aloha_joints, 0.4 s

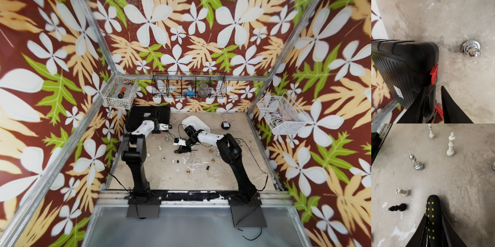R joints 39 134 97 -34 -41 -45, 314 102 23, -23 66 -71, 97 11 -22, 27. L joints -4 113 85 -35 -2 85, 476 279 89, 45 1 -89, -89 -1 -45, 31. Camera -116 66 895, 63 -1 -78, 0 -100 1
[-0.071, 1.968, 1.486, -0.616, -0.039, 1.491, 0.33, 0.682, 2.342, 1.699, -0.599, -0.713, -0.787, 0.29]

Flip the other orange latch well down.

[-0.073, 2.032, 1.490, -0.565, -0.040, 1.491, 0.32, 0.682, 2.348, 1.701, -0.592, -0.699, -0.773, 0.54]
